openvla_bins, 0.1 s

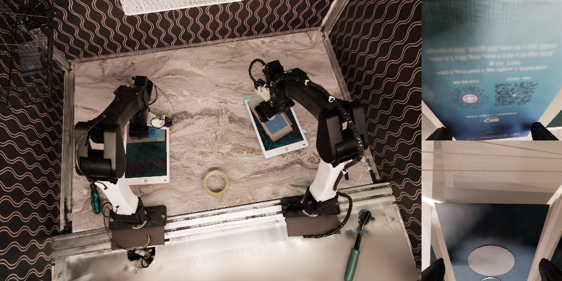R 234 -103 957, 2 31 95, 85 -50 14, 88. L -275 -45 952, -26 37 89, 6 93 -36, 75. Camera 918, -2 -31 -95

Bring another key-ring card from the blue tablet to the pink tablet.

128 128 128 128 128 128 245 128 128 129 127 128 128 179
